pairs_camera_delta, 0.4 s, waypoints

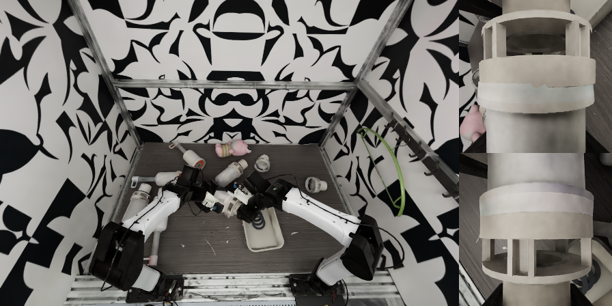R 55 237 786, -40 50 77, 55 -53 64, 52. L -46 190 831, 70 27 66, -41 91 6, 72. Camera 900, 4 -65 -76

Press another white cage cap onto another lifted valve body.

R: position x=-13 y=-12 z=-2 rotation rx=+0.3 ry=-4.4 rz=+2.9 grip=-14 | L: position x=+8 y=+8 z=-8 rotation rx=-2.0 ry=+2.6 rz=+0.7 grip=-14
